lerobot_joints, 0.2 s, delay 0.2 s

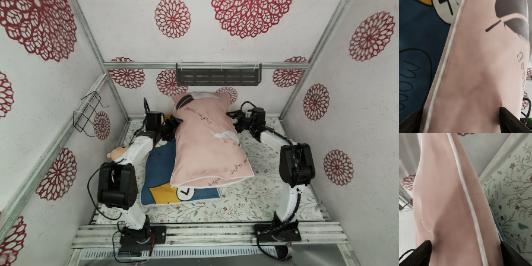R joints 8 115 83 8 -37 74, 544 -132 202, 66 68 -31, -18 -26 -95, 75. L joints -8 98 75 -12 26 -65, 470 162 218, 67 -54 -50, 29 -44 85, 82. Camera -135 61 882, 65 -2 -76, -2 -100 1
{"right_j1.pos": 7.5, "right_j2.pos": 115.2, "right_j3.pos": 83.2, "right_j4.pos": 8.3, "right_j5.pos": -36.7, "right_j6.pos": 73.8, "right_grip.pos": 81, "left_j1.pos": -8.2, "left_j2.pos": 97.6, "left_j3.pos": 74.5, "left_j4.pos": -11.8, "left_j5.pos": 25.8, "left_j6.pos": -64.5, "left_grip.pos": 88}

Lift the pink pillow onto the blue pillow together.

{"right_j1.pos": 18.1, "right_j2.pos": 116.8, "right_j3.pos": 86.1, "right_j4.pos": 13.7, "right_j5.pos": -33.7, "right_j6.pos": 77.6, "right_grip.pos": 80, "left_j1.pos": 0.5, "left_j2.pos": 90.2, "left_j3.pos": 70.0, "left_j4.pos": -13.2, "left_j5.pos": 36.1, "left_j6.pos": -58.8, "left_grip.pos": 86}
